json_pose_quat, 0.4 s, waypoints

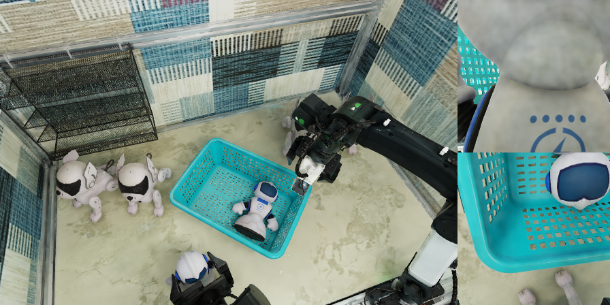R 341 -143 174, 13 9 -99, 76 63 16, 85. L 208 209 114, 90 20 -38, -23 97 -4, 91. Camera 35 182 823, 54 -19 -82, -32 -95 1
{"right": {"position": [0.341, -0.143, 0.174], "rotation": [0.041, 0.425, 0.902, 0.068], "gripper": 0.085}, "left": {"position": [0.208, 0.209, 0.114], "rotation": [0.553, -0.105, 0.825, 0.049], "gripper": 0.091}}

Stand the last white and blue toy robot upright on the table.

{"right": {"position": [0.358, -0.075, 0.147], "rotation": [-0.034, 0.388, 0.919, 0.057], "gripper": 0.086}, "left": {"position": [0.196, 0.210, 0.117], "rotation": [0.547, -0.105, 0.829, 0.049], "gripper": 0.092}}
